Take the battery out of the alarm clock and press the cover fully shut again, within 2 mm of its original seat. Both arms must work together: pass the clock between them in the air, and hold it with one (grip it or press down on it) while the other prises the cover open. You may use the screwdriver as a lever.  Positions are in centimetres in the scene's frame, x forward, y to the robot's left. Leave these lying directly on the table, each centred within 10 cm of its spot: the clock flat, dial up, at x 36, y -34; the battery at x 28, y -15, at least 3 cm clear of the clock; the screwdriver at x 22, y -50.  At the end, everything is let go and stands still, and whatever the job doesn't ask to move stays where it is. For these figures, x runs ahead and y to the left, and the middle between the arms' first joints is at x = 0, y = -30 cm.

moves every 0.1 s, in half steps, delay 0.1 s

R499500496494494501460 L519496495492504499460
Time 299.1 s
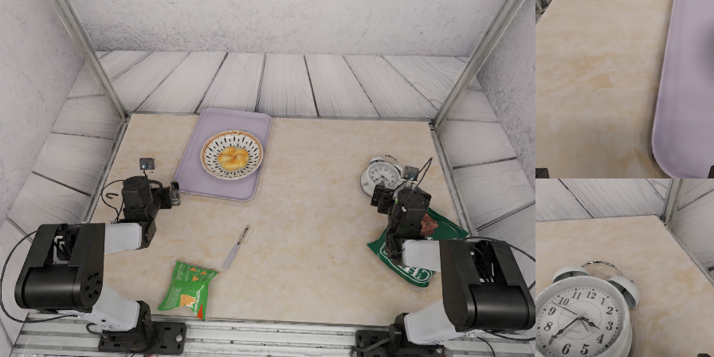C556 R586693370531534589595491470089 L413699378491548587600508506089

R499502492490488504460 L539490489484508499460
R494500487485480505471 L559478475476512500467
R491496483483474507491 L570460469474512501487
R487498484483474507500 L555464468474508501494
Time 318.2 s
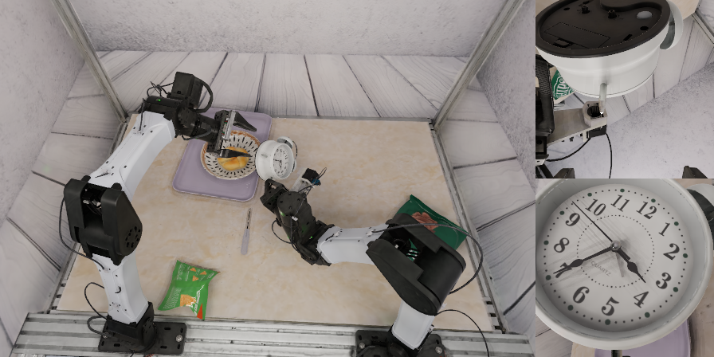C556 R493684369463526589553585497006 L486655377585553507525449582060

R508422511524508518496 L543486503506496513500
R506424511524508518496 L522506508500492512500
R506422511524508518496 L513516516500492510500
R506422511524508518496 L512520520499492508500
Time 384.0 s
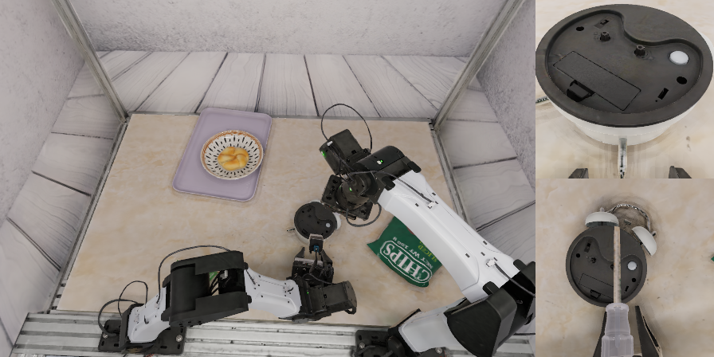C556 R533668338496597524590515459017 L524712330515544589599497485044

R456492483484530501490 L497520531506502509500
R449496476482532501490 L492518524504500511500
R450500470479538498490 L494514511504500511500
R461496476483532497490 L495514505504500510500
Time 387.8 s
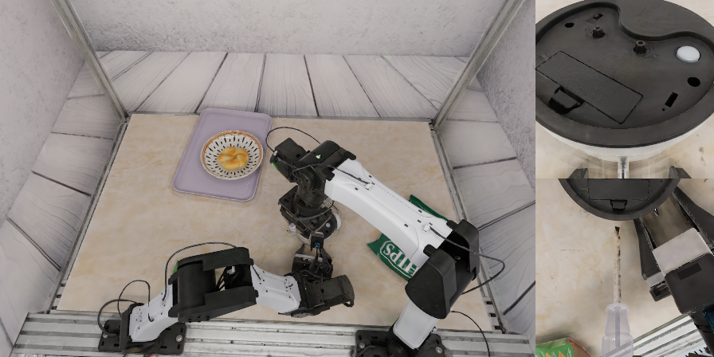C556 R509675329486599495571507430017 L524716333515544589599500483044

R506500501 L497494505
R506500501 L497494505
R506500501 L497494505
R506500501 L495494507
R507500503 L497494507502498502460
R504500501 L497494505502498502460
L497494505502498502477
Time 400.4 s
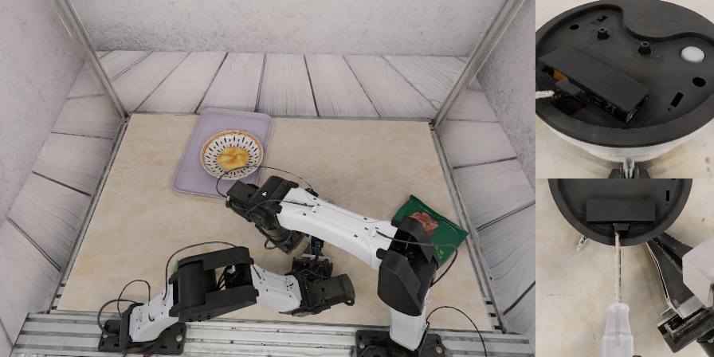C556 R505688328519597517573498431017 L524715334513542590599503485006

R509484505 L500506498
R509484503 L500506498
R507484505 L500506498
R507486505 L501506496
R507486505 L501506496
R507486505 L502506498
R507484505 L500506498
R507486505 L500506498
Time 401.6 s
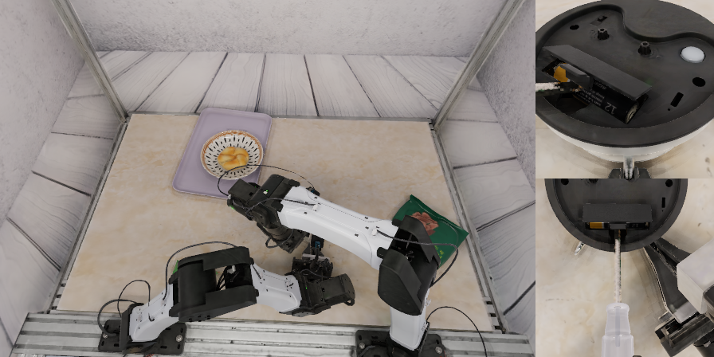C556 R505688329520596517572497431017 L523715334513542590599503485006

R504488501 L500506498
R504488501 L502506498
R504488501 L502506498
R504488501 L502506498
R502488502 L502506498
R502490502 L502506498
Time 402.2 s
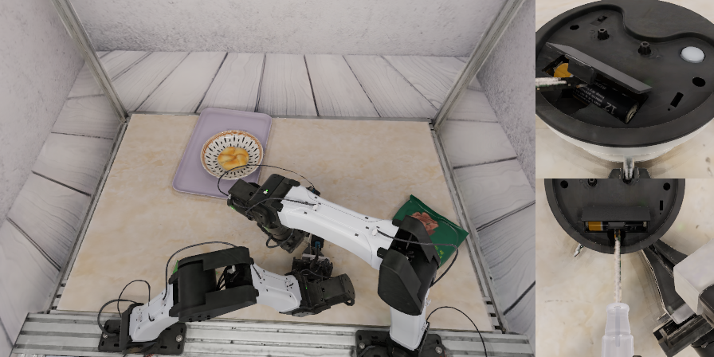C556 R506687329521596518573497431017 L523715334512542590599503485006

R500490502 L502506498
R500492502 L502506498
R500492502 L501506496
R500492500 L502506498
R500494500 L502504498
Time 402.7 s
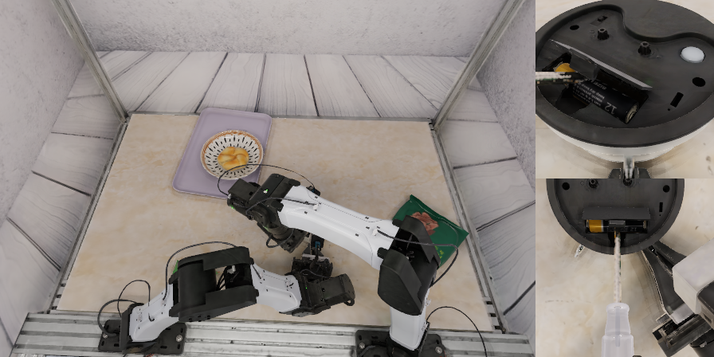C556 R506687329521596518573497431017 L523715334513542590599503485006

R500494500 L502504498
R500494500
R497486496497500509490
R494480491496500513490
R491472485491500518490
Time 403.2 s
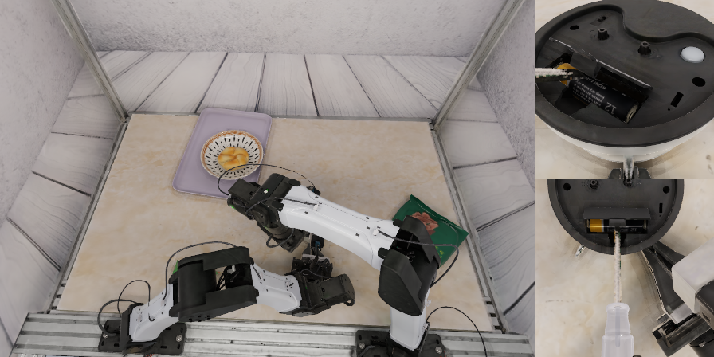C556 R506686329520596518573498431017 L523715334513542590599503485006

R486470478488500522490
R492468491488506522490
R501466506489510520490
R518464531495516517490 L500500500500500498525
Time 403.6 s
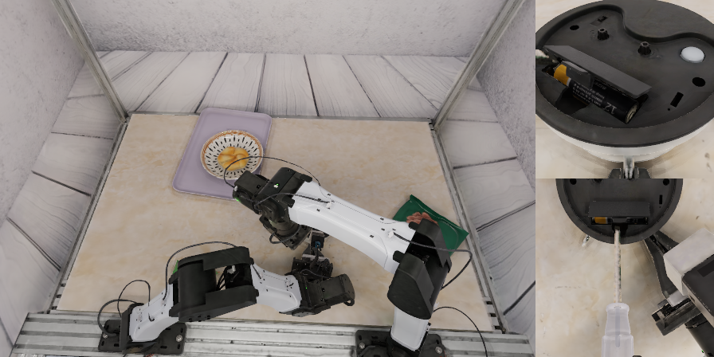C556 R506681329512598515571502429017 L524715334513543589599503484006

R528464546497522515490 L500500500500500500525
R530468543498520511490 L498500500500500500518
R537474546500522510490 L496510499
R541484546499522508490 L495516497
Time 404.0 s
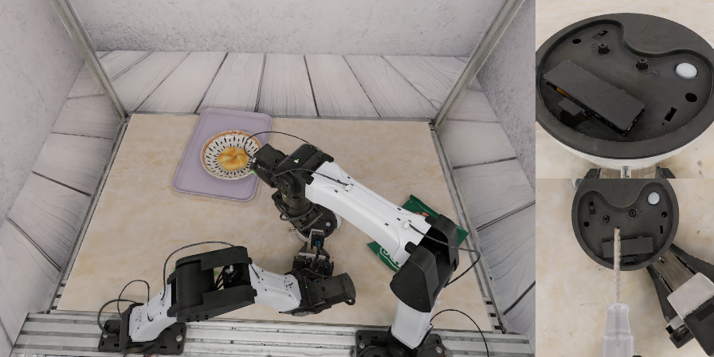C556 R512675338508598516561508421017 L524713334514541590599500485029

R550492552497524509490 L495518497497502505500
R533494539499518508490 L495518497497502507500
R533498539499518508490 L493508485497502507500
R538504540499518508490 L489500473497502507500
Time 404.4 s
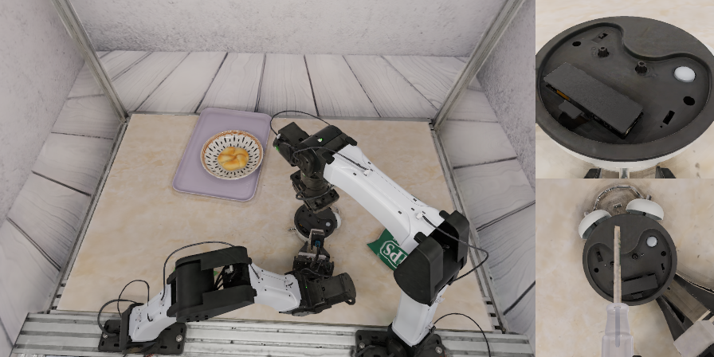C556 R522673346509598516549510413017 L524713335514541590599499485029

R547504549501522508490 L486490466497500509500
R536504542501518508490 L486496468495502509500
R534504543504518510490 L487494470496500513535
R539504546504520510490 L485490474496500513535
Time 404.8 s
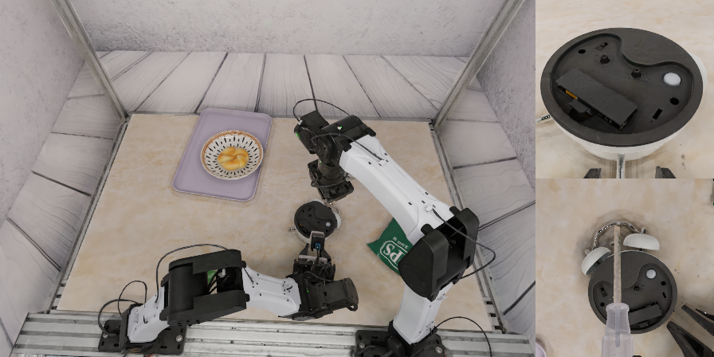C556 R531672352510598516538511408017 L524708331514540590599497485047

R550504552506522509490 L487480474498500513518
R539506546506518509490 L488486476498502513500
R540508542506518509490 L489472482498502513500
R544508541506518509490 L490464488496500513500
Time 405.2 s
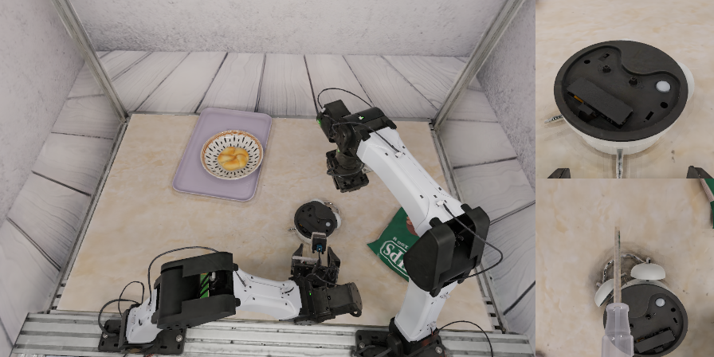C556 R542671358511598517526514404017 L524702328514540591599497486065

R555508545506522509490 L492448489496500513500
R543508539505518507490 L492462489496502513500
R543508537505516507490 L488462492495504517500
R547508538507518507490 L483462495492504524500
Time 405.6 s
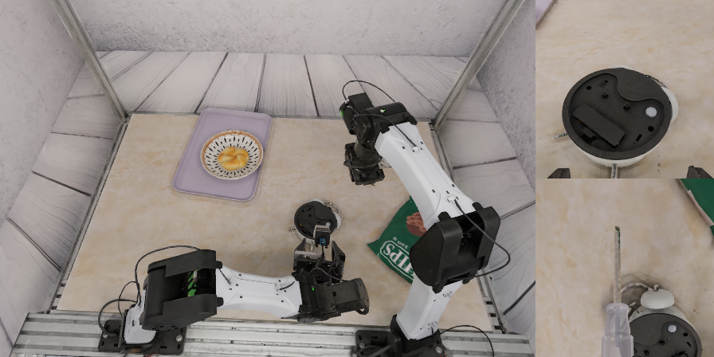C556 R552671362512598518514516402017 L525690328514539591599495486065

R560508542507522507490 L485450497488506524500
R549508536505518507490 L487464496490506522500
R549508534507516507490 L489492504481510530500
R553510533507518507490 L490524514470516540500
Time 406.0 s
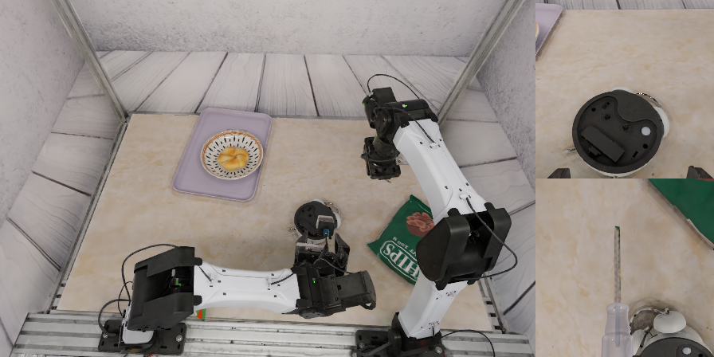C556 R563670365514597519502519402017 L525678327515540590599496486065

R548514532505516507490 L491538520469516542500
R548514530505516505490 L492552526463520545500
R537512528505512505490 L496564523458524548500
R519514527505506505490 L498570523452530549500
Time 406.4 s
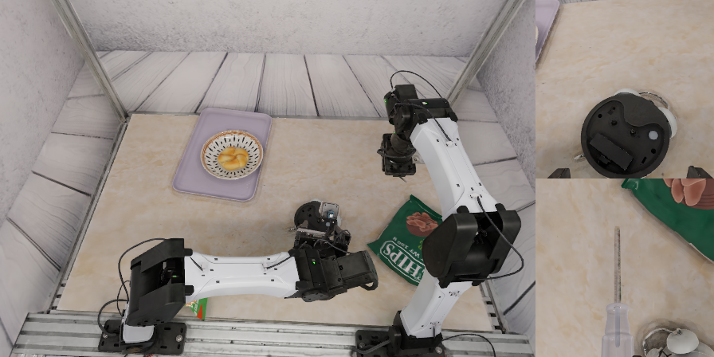C556 R573670367515597519492521403017 L525676333514552584598505481065

R504516524503502506490 L500580522448532550500
R494516523503500506490 L495592517444536549500
R492518522501498506490 L494594511443540547500
R490518522501498506490 L491590506441542543500
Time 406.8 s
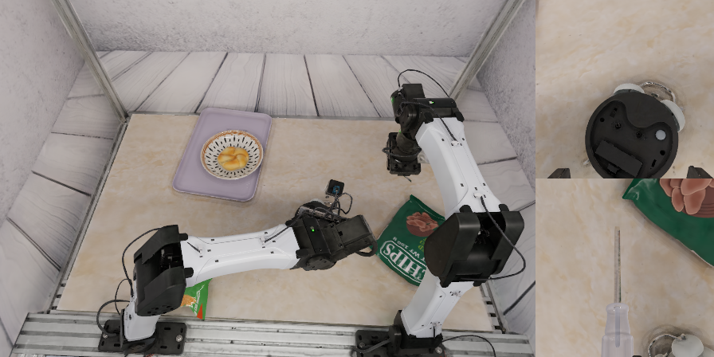C556 R575669367516597520490521403017 L525678340514568572594513469065

R489518520501498506490 L490582502442544539500
R489516520501498506490 L492574499441544533500
R491516520501498506490 L487572494440546529500
R490516522503498506490 L486566490441546525500
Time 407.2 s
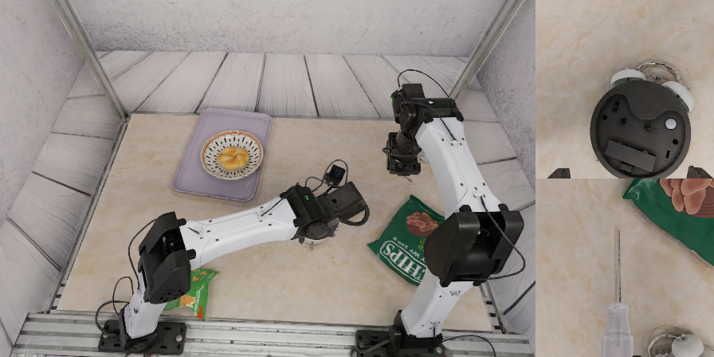C556 R575669367516597520490521403017 L524679345517582554587513452065

R490516522503498506490 L483564487441546521500
R489516520501498506490 L486570480448540515500
R491518520 L490576475453536512500
R491516520 L494582468462528513500
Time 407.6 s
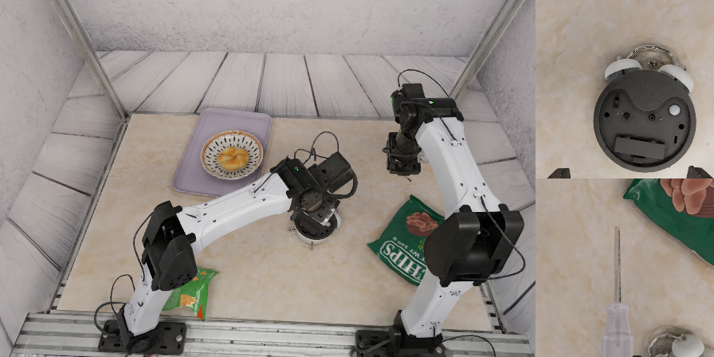C556 R575669367516597520490522403017 L521680348522591536579506439065

R491518520501498506490 L501582469470522511500
R489518520501498506490 L501582473475516510500
R491518520501498506490 L498582476478512512500
R491518520 L497582480480510512500
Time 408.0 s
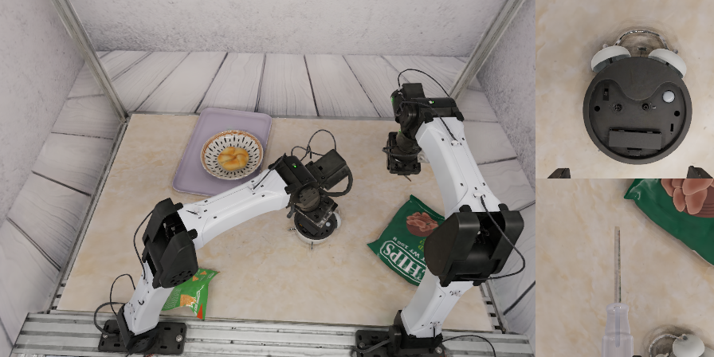C556 R575669367516597520490522403017 L521683346523593530575503434065

R489518520 L499574482481508509500
R491518520501498506490 L499572484483508509500
R491518520501498506490 L499568484483506509500
R491518520501498506490 L497562484483506509500
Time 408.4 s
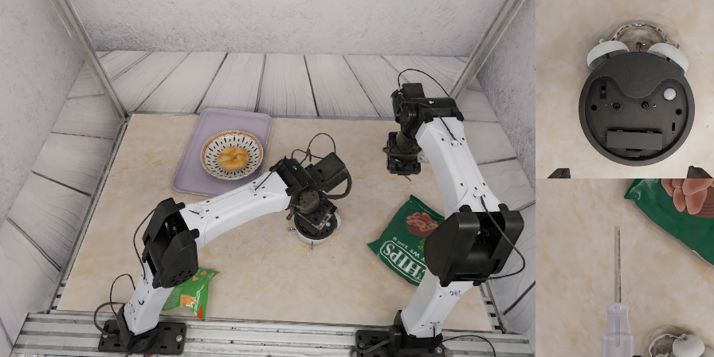C556 R575669367516597520490522403017 L521685346523593529574503433065

R489518520501500506490 L497560484483506509500
R491518520501500506490 L497560484483506509500
R491516518 L497560482481506509500
R493510516 L497560482481506509500
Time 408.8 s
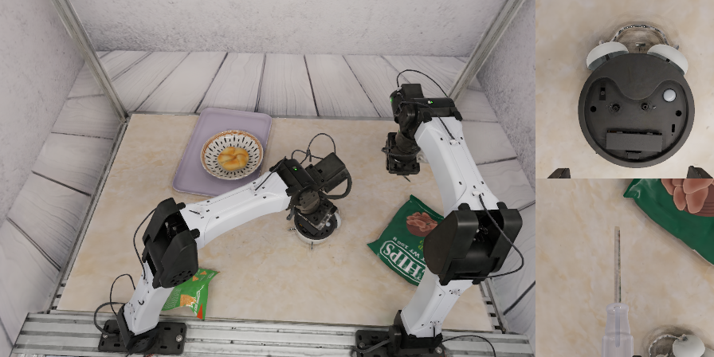C556 R575670368515597519490521403017 L522685346523593530574503433065

R492510514 L497562482481506509500
R492510514 L495560483483506509500
R492510514 L495560483483506509500
R492510514 L495560483483506509500
R492510514 L497556484483506509500
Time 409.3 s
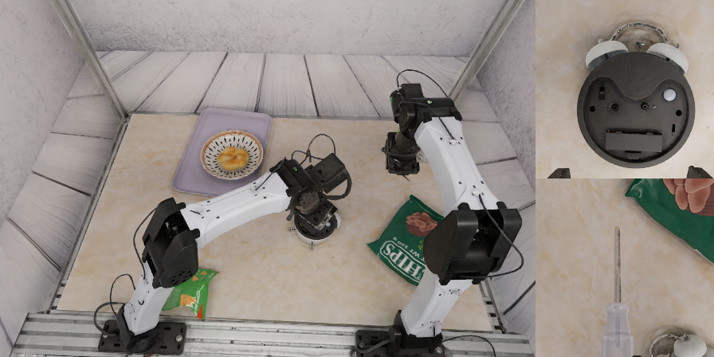C556 R575670368515597520490521403017 L522686346523593529574503433065

R492510514 L497556484483506509500
R492510514 L496552487485506509500
R492510514 L496548487485506509500
R494510511 L494544489487504508500
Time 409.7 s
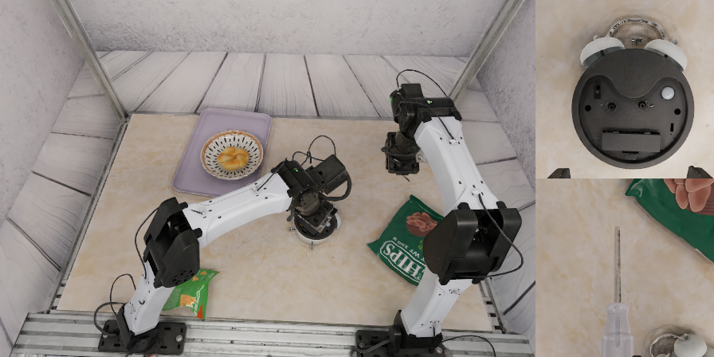C556 R574671369514597519490521403017 L522687346523593527574502432065

R495504507 L494544489487504508500
R497502505 L494544489487504508500
R498500502 L494544489487504508500
L494544489487504508500
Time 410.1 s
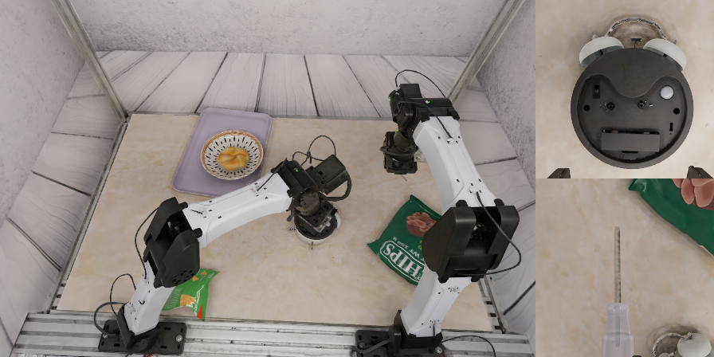C556 R574672370513597520490521403017 L522687345523593527574502432065

L494544489487504508500
L494544489487504508500
L494538491489504508500
L493526493493502507500
L495510495
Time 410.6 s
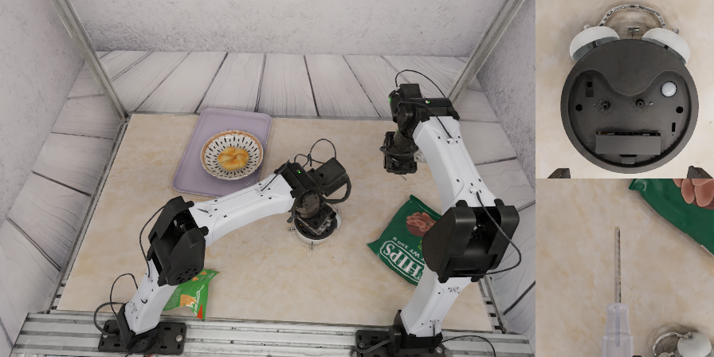C556 R574672370513597520490521403017 L522693345520595523573501431065

L495502497
L497502496
L497502496
L497506496
L498512498
L498516498
L500518500
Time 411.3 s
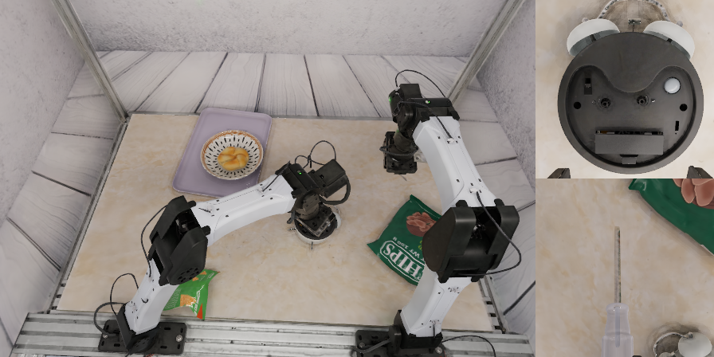C556 R574672370513597520490521403017 L521694344519596522573501431065

L504518501
L505516503
L505518503500502498500
L505518503
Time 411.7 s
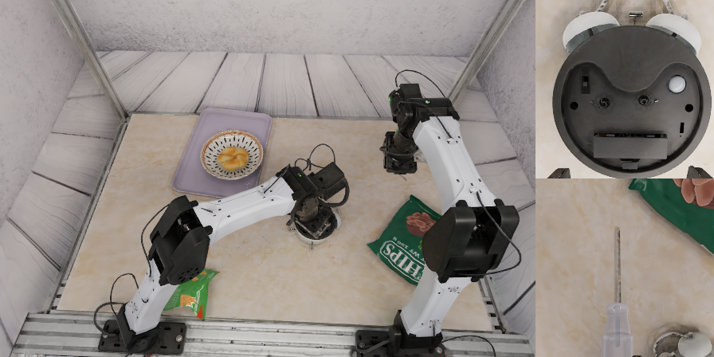C556 R574672370513597520490521403017 L521696344519596522572501431065

L505518503
L507518503
L507518503
L505518503
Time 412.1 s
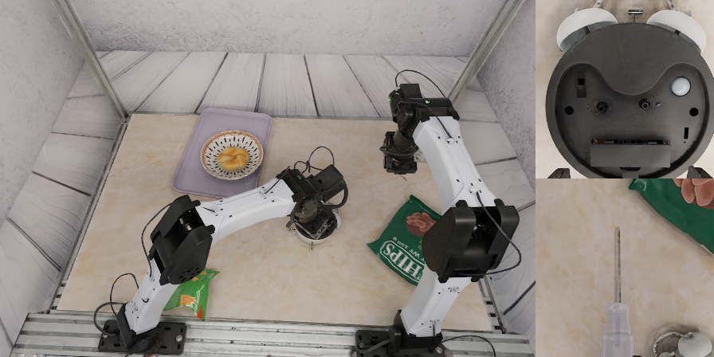C556 R574672370513597520490521403017 L521699344519596521572501431065

L505518503
L504518501
L505516503
L502516502
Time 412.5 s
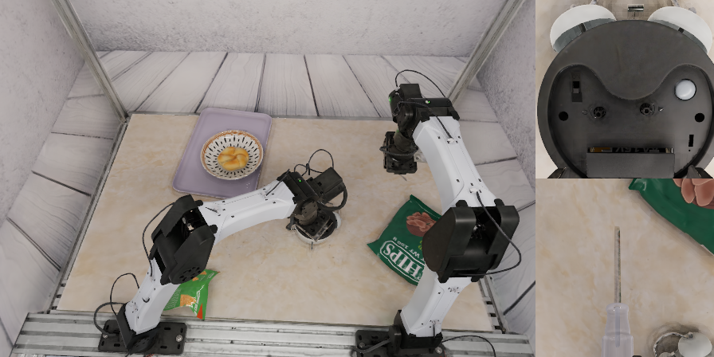C556 R574672370513597520490521403017 L521702344519596521572501431065

L502516502
L502518500
L502518500
L502516500
